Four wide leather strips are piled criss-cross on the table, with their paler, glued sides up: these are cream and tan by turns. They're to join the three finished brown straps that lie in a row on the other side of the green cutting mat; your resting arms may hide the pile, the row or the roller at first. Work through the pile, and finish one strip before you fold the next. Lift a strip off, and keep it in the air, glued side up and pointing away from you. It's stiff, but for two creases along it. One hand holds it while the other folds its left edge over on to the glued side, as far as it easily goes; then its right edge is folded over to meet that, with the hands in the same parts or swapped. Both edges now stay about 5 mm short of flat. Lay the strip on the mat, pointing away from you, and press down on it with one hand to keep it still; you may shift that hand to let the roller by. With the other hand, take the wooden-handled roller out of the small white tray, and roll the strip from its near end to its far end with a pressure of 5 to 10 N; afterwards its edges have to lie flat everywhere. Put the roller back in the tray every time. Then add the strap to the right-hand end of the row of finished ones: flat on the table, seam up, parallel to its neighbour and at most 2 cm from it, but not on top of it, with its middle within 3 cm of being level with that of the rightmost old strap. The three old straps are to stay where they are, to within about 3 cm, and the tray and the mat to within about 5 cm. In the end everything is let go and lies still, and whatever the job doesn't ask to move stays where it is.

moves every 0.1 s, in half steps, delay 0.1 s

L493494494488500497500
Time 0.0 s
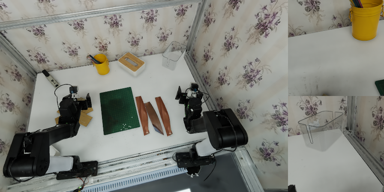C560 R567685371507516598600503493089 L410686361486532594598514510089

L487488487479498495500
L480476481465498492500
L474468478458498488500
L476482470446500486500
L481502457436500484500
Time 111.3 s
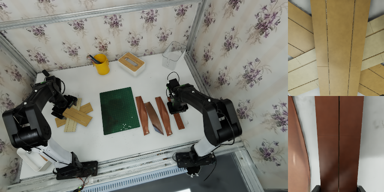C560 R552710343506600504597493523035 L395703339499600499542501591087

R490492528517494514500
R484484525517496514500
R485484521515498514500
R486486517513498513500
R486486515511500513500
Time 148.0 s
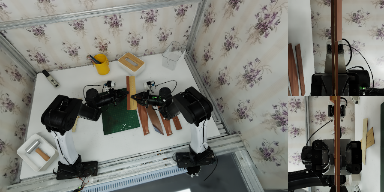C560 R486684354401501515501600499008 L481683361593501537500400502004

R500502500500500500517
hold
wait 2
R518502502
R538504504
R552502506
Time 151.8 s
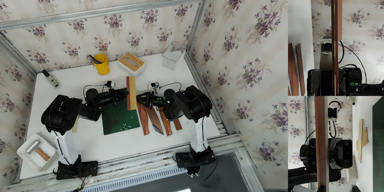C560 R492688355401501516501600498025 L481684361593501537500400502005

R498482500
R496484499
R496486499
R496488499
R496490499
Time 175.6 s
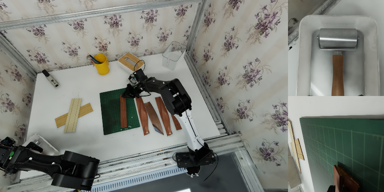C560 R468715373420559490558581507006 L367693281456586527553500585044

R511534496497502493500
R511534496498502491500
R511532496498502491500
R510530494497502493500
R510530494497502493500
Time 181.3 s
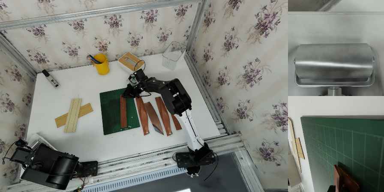C560 R468715373419558489557582508006 L361714287445575536554499584022

R509500498497504493500 L473392510503500507490
R509500498497504493500 L474374508502500511490
R509500498497504493500 L481370504502498509490
R509500498497504493500 L489374502
R509500498497504493500 L511392525498504500490
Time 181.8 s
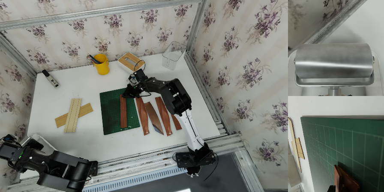C560 R468715373419558489557582508006 L358695289444574537554499584022

R509500498497504493500 L528404547495510497490
R509500498497504493500 L554430586490520492490
R509500498497504493500 L569450606484520488490
R509500498497504493500 L581464613480520487490
R509500498497504493500 L585472605478516487490
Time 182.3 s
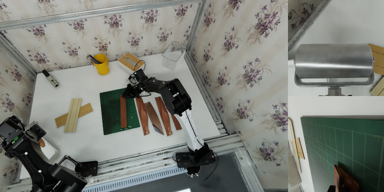C560 R468715373419558489557582508006 L372686309463583541573499569022

R509500498497504493500 L590470590480510489490
R509500498497504493500 L594470585479508491490
R509500498497504493500 L607472573479510493490
R509500498497504493500 L615476565477510493490
R509500498497504493500 L625482545477512493490
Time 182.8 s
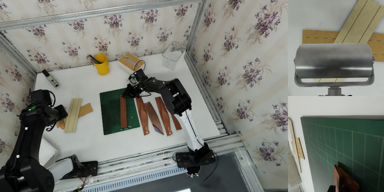C560 R468715373419558489557582508006 L399686329483594531586499551022

R509500498497504493500 L630486533475512492490
R509500498497504493500 L634490514475512494490
R509500498497504493500 L639494502475514494490
R509500498497504493500 L639494484475514494490
R509500498497504493500 L637496473475516494490
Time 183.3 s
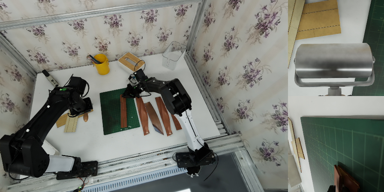C560 R468715373419558489557582508006 L432688334495599515594500533022

R509500498497504493500 L630494458474514496490
R509500498497504493500 L626494448474516498490
R509500498497504493500 L619492435476516499490
R509500498497504493500 L613492427475516501490
R509500498497504493500 L598498430477512501490
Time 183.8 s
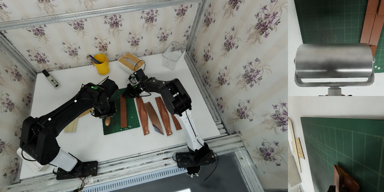C560 R468715373419558489557582508006 L461690325502600500599498516022

R509500498497504493500 L584504437479510503490
R509500498497504493500 L551520456485504505490
R509500498497504493500 L523532472490500506490
R509500498497504493500 L501536488495496505490
R509500498497504493500 L489542495499496506490
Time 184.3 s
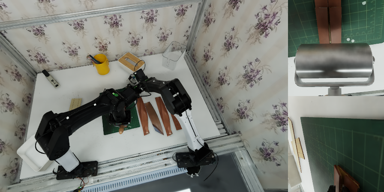C560 R468715373419558489557582508006 L475696316503600491600498509022

R509500498497504493500 L486544497499498506490
R509500498497504493500 L488542499501498506490
R509500498497504493500 L489526502501498506490
R509500498497504493500 L489512502501498506490
R509500498497504493500 L490500500501498506490
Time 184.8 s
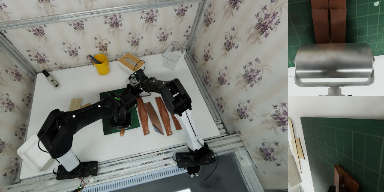C560 R468715373419558489557582508006 L475703316503600490600498510022

R509500498497504493500 L486498497501498506490
R509500498497504493500 L483498494498498508490
R509500498497504493500 L481498494498500508490
R509500498497504493500 L483496494498500508490
R509500498497504493500 L485496493498500508490
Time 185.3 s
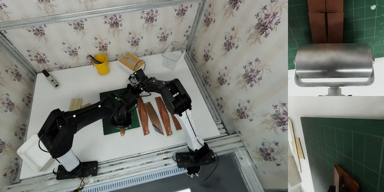C560 R468715373419558489557582508006 L475703317503600491599498510022

R509500498497504493500 L487496495499500506490
R509500498497504493500 L490496498
R509500498497504493500 L496496501
R509500498497504493500
R509500498497504493500
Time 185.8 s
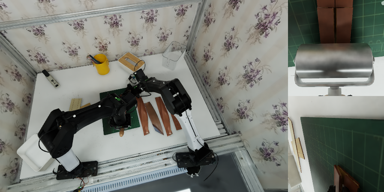C560 R468715373419558489557582508006 L474703316500599489599501510022

R509500498497504493500 L502498502
R509500498497504493500 L502498502
R509500498497504493500 L502498502
R509500498497504493500 L502498502
R509500498497504493500 L502498502
R509500498497504493500
R509500498497504493500
R509500498497504493500
R509500498497504493500
R509500498497504493500 L502498502
R509500498497504493500
R509500498497504493500
R509500498497504493500 L502508500
R509500498497504493500 L502522500
R509500498497504493500 L502532498
R509500498497504493500 L501538494
R509500498497504493500 L502536492
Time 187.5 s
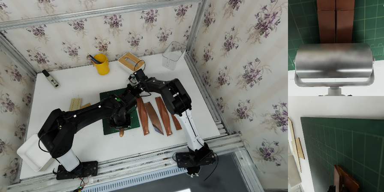C560 R468715373419558489557582508006 L474705316501600491599500510022

R509500498497504493500 L503536488
R509500498497504493500 L500534490
R509500498497504493500 L500532490
R509500498497504493500 L500532490
R509500498497504493500 L499532487493500503490
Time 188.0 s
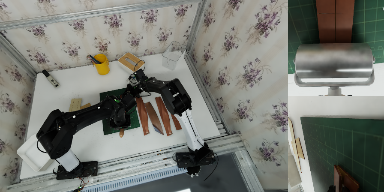C560 R468715373419558489557582508006 L473706317502600493599499511022

R509500498497504493500 L498532502493500503490
R509500498497504493500 L496532516493500503490
R509500498497504493500 L498532528493502503490
R509500498497504493500 L498534538493502503490
R509500498497504493500 L497534540493502503490
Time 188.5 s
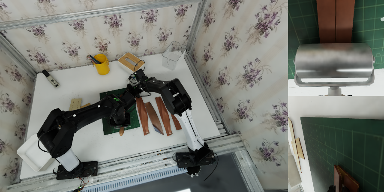C560 R468715373419558489557582508006 L473706321502600494599498512022

R509500498497504493500 L496536536493504505490
R509500498497504493500 L496536534493506505490
R509500498497504493500 L496538534491506504490
R509500498497504493500 L496538534491506504490
R509500498497504493500 L496540534491504504490
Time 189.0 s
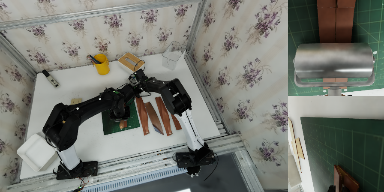C560 R468715373419558489557582508006 L472706331502600497599498512022

R509500498497504493500 L497540532491504504490
R509500498497504493500 L495540530489504504490
R509500498497504493500 L495542530489506504490
R509500498497504493500 L495544530489506504490
R509500498497504493500 L495544530489506504490
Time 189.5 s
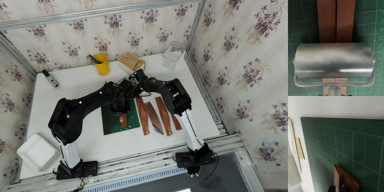C560 R468715373419558489557582508006 L471706339502600497599499512022

R509500498497504493500 L496544534489504504490
R509500498497504493500 L497544522489504504490
R509500498497504493500 L498546516489504504490
R509500498497504493500 L498546508487504503490
R509500498497504493500 L498546510487504503490
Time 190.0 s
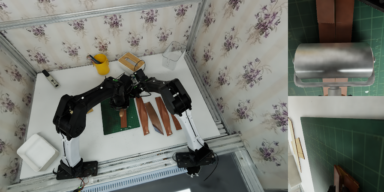C560 R468715373419558489557582508006 L470706347501600499599499511022

R509500498497504493500 L499546506487504503490
R509500498497504493500 L500548502487504503490
R509500498497504493500 L500548500487504503490
R509500498497504493500 L500550502487502503490
R509500498497504493500 L499550504487502503490
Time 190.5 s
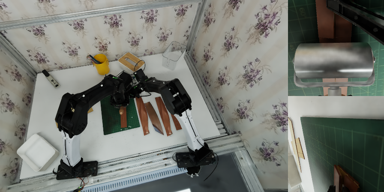C560 R468715373419558489557582508006 L470707351501600500599499511022

R509500498497504493500 L499550504485502503490
R509500498497504493500 L500552498485504503490
R509500498497504493500 L499552494485502503490
R509500498497502493500 L499552494487502503490
R507500497497502493500 L499554494487502501490
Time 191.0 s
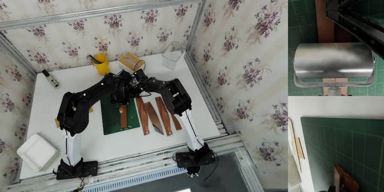C560 R468715373419558489557582508006 L470707352501600499599499511022

R507500497497502493500 L499554494487502501490
R507500497497502493500 L501554494489502502490
R507500497497504493500 L500552492487500503490
R507500497499504496500 L500550490487500503490
R507500497499504496500 L500500500500500500490
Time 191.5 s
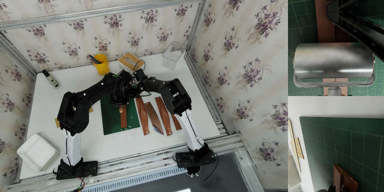C560 R469715372420559489558581507006 L470707352501600499599499510022

R506500499499504496500
R506500499499504496500
R506500499499504496500
R508500500499504496500 L504502501
R506500499499504496500
R507500497499504496500
R507500497499504496500
R506500499499504496500
R508500500499504496500
R506500499499504496500
R506500499
R507484497
R509468498
R518442500499506496500
R529418500499508496500
R557394503500512500500
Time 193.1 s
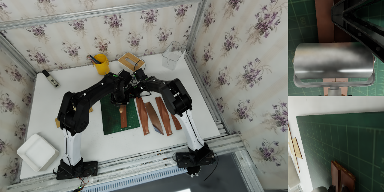C560 R471715371424564489564577503006 L470707352501600499599499510022

R582374510505518505500
R594370494512522511500
R590374473517524514500
R552396432519524515500
R513410413521524517500
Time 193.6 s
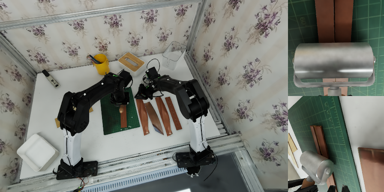C560 R494706361429571497570570488006 L470707352501600499599499510022

R480418405523524517500
R463418408524524520500
R444420420526524522500
R434424430523524524500
R411434449521520527500
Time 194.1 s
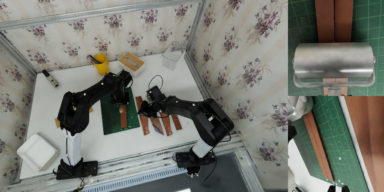C560 R494705333434575507573566483006 L470707352501600499599499510022

R398440463518516529500
R396448487516514528500
R402458498514512530500
R415466512510510527500
R420460519510508529500
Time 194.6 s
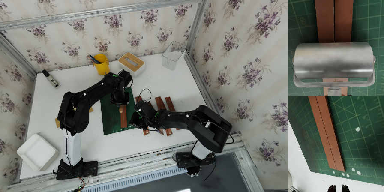C560 R483709323436576512574565482006 L470707352501600499599499510022

R429440525511504533500
R435426524513502536500
R442422522513500534500
R447424519511498531500
R447428515509498531500
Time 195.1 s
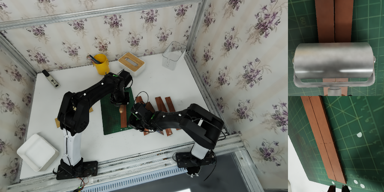C560 R481711325436575515573566480006 L470707352501600499599499510022

R448428513509496531500
R452434512508496528500
R463446508507496522500
R476458505506496518500
R487472501504498511500
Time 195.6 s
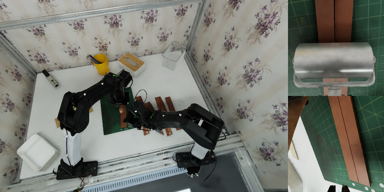C560 R475704327428568517565574483006 L470707352501600499599499510022

R494484501503498505500
R500498498
R502504498
R502504498
R504504501
R504504501
R502504498
R502504498
R502504498
R502504498
hold
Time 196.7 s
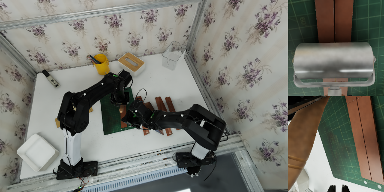C560 R474702327426565517563576484006 L470707352501600499599499510022

hold
hold
R502514500
R502528500
R504542501
R506560499
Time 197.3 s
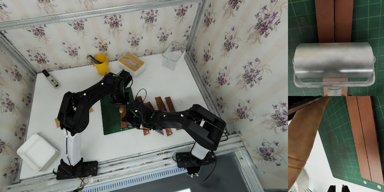C560 R473702327426565517563576485006 L470707352501600499599499510022

R511568496
R513562499
R510548502
R509540504
R510540502
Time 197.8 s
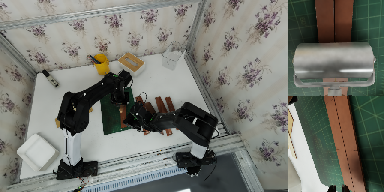C560 R474711326426566517564575485006 L470707352501600499599499510022

R512540501
R512542501
R512542501
R512542501
R514542501
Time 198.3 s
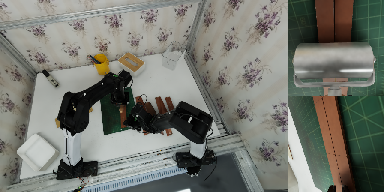C560 R474715326426565517563576486006 L470707352501600499599499510022

R515536499
R519540498497504495500
R521540497495504495500
R521544497494504492500
R521544497494504492500
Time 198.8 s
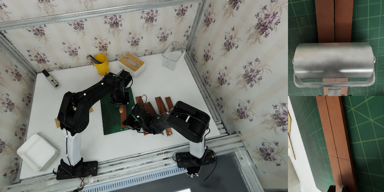C560 R473715327423562517561579488006 L470707352501600499599499510022

R524544495492504490500
R526544495492504490500
R526546495492504490500
R526546494492504490500
R526546494492504488500
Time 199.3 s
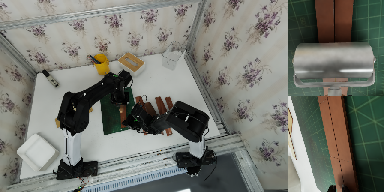C560 R472715327422560517559580488006 L470707352501600499599499510022

R528546494490504488500
R528544494491504486500
R528542494491504486500
R528542494491504484500
R528542494491504484500 L500502500
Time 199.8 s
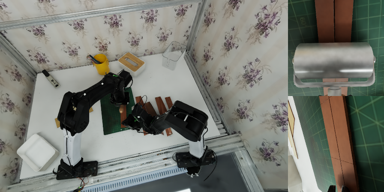C560 R472715327421559517558581489006 L470707352501600499599499510022

R528542492491504484500 L500504500
R528540494491504484500 L498506500
R528540494491504484500 L500506500
R528540494491504484500 L496506516
R526536494493504486500 L495504530498500502490
R526536494493504486500 L494504544
R526534494493504486500 L493504552493502503490
R526534495493504486500 L491506539491502502490
R526534494493504486500 L492506525489504504490
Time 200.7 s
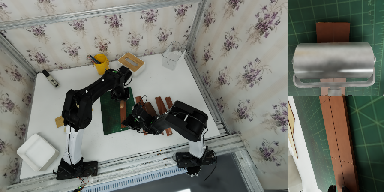C560 R472715327421559517558581489006 L470707363501600502599498512022

R526532494493504486500 L492506508487504503490
R526532494493504486500 L491506496487504503490
R526532494493504486500 L492508492487504503490
R526530494493504486500 L492508492487504503490
R526530494493504486500 L493510496487504503490
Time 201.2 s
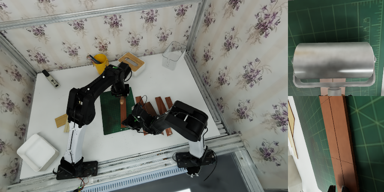C560 R472715327421559517558581489006 L469707367501600501599499511022

R526530494493504486500 L493510503487502503490
R526528494493504486500 L493510503487502503490
R526528494493504486500 L493510496487502503490
R526528494493504486500 L493508484487502503490
R526526494493504486500 L492502474487502503490
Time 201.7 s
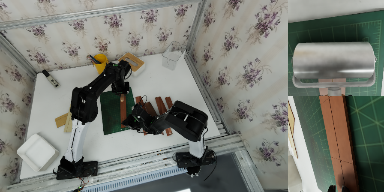C560 R472715327421559517558581489006 L469709372501600501599499511022

R526526494493504486500 L492502472487502503490
R526524494493504486500 L492504472487502503490
R526524494493504486500 L492504474487502503490
R526524494493504486500 L492506474487500503490
R526522494493504486500 L492506474487500503490
R526522494493504486500 L492506472487502503490
R526522494493504486500 L500500500500500500490
R526522494493504486500
R526520495493504486500
R526520495493504486500
R524520495493504486500
